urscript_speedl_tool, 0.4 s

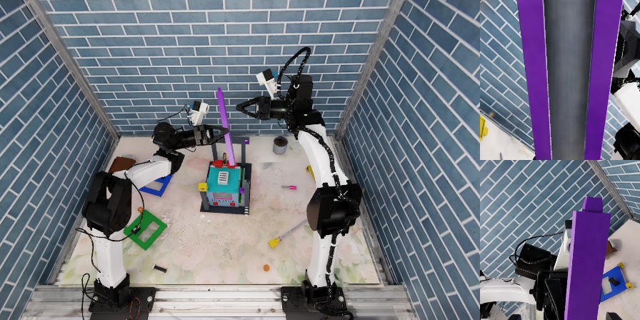R 0 463 581, -98 6 16, 16 65 74, 55. L -58 535 552, 98 -20 5, -12 -73 -68, 30. Camera 875, -1 78 63, 100 2 0

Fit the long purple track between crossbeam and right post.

speedl(in_tool([0.000, 0.000, 0.000, 0.00, 0.00, 0.00]), a=5) # right
rq_move(106) # right
speedl(in_tool([-0.005, 0.000, 0.006, -0.02, -0.01, -0.01]), a=5) # left
rq_move(255) # left
